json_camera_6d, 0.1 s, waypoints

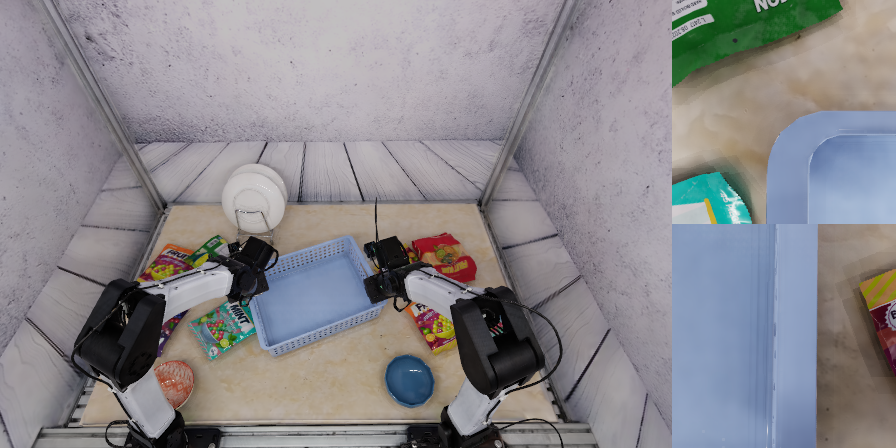R 111 175 947, -19 25 95, 93 -28 26, 12. L -243 175 953, -17 26 95, 92 -30 25, 12. Camera 893, -1 -66 -75
{"right": {"position": [0.111, 0.175, 0.947], "rotation": [-0.328, -0.927, 0.182, 0.926, -0.277, 0.258], "gripper": 0.012}, "left": {"position": [-0.243, 0.175, 0.953], "rotation": [-0.346, -0.920, 0.184, 0.922, -0.297, 0.249], "gripper": 0.012}}

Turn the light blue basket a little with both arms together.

{"right": {"position": [0.117, 0.152, 0.967], "rotation": [-0.427, -0.891, 0.153, 0.876, -0.366, 0.313], "gripper": 0.000}, "left": {"position": [-0.238, 0.178, 0.949], "rotation": [-0.412, -0.897, 0.159, 0.880, -0.347, 0.323], "gripper": 0.000}}
